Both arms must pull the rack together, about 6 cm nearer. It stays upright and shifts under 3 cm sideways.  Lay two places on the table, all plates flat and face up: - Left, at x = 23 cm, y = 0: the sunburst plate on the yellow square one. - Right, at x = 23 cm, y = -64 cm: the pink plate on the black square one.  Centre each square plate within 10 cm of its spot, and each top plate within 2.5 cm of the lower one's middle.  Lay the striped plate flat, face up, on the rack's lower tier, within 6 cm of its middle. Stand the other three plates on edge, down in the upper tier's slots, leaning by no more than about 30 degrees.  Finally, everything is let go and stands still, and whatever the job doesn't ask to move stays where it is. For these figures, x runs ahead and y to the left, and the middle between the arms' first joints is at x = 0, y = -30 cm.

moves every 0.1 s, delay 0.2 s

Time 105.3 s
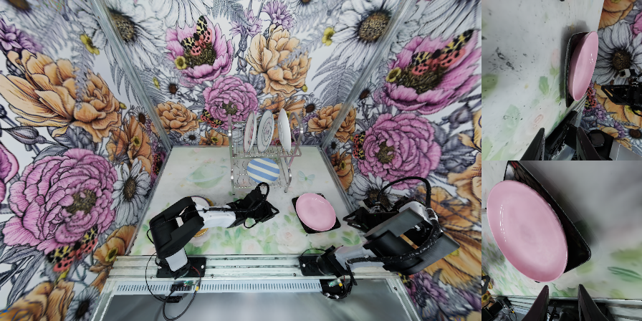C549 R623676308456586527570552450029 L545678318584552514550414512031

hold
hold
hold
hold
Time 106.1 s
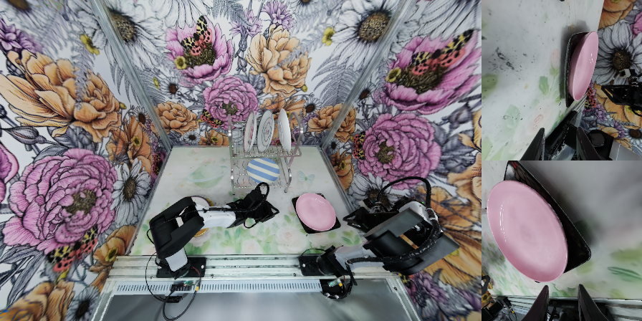C549 R623676308456586527570552451029 L545678318584552514550414512031

hold
hold
hold
hold
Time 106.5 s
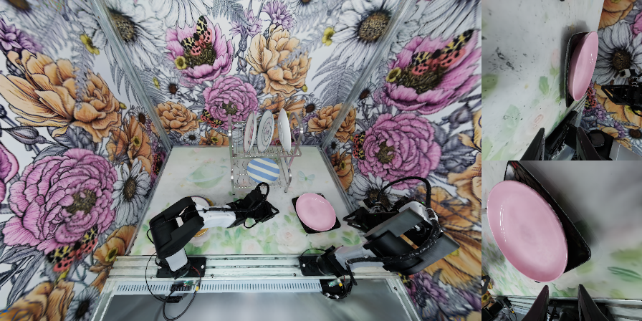C549 R623676308456586527570552451029 L545678318584552514550414512031

done
